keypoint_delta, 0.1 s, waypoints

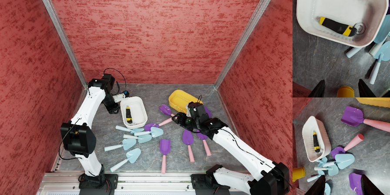R 191 703 405, -42 74 52, 82 56 -14, 51. L -178 693 472, 11 98 14, 53 6 -84, 50. Camera 887, 1 78 63, 100 -2 0

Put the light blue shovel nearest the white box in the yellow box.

R491473522463407514440447542 L479539484503496471565495501
